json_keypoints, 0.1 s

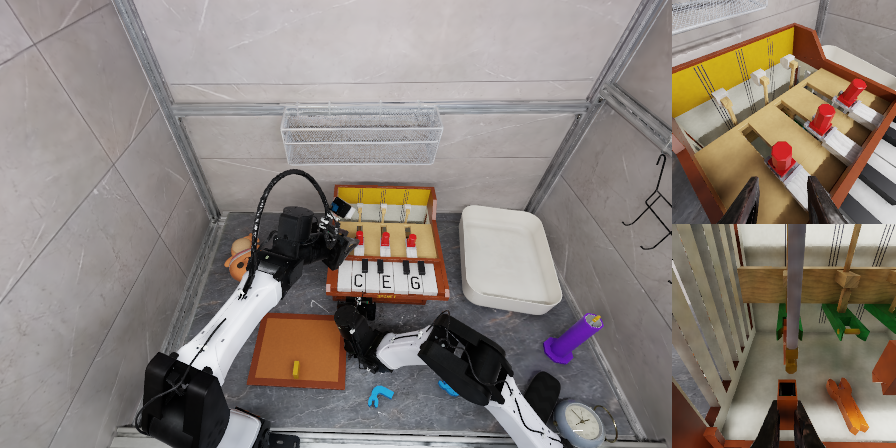R 402 93 61, 99 2 -16, 2 -100 0, 11. L 396 116 284, 64 -63 -43, -70 -72 1, 35. Camera -102 92 877, 67 7 -73, 8 -100 -2
{"right": {"points": [283.5, 90.4, 80.0, 401.5, 108.4, 60.5, 402.2, 77.2, 60.6]}, "left": {"points": [318.6, 191.9, 335.6, 376.8, 96.2, 284.3, 415.3, 136.0, 283.5]}}

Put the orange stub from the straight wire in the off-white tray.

{"right": {"points": [245.6, 77.4, 88.7, 361.2, 90.8, 58.0, 361.8, 70.8, 57.9]}, "left": {"points": [339.7, 174.0, 322.5, 397.9, 77.3, 272.9, 437.3, 117.4, 273.0]}}
